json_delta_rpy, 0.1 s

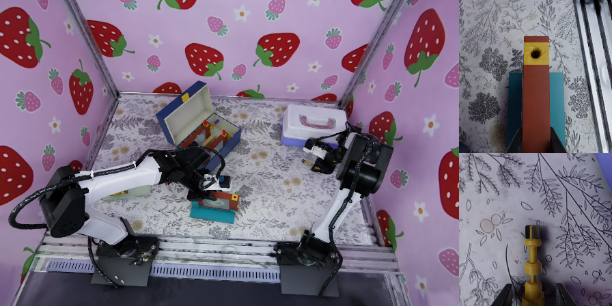R 357 -392 17, 20 33 -92, 85 -53 0, 39. L 156 17 127, -4 -55 -83, -99 11 -2, 20. Camera -194 -42 911, 56 1 -83, 4 -100 1

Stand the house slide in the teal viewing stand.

{"right": {"grip": 0.41}, "left": {"grip": 0.00}}
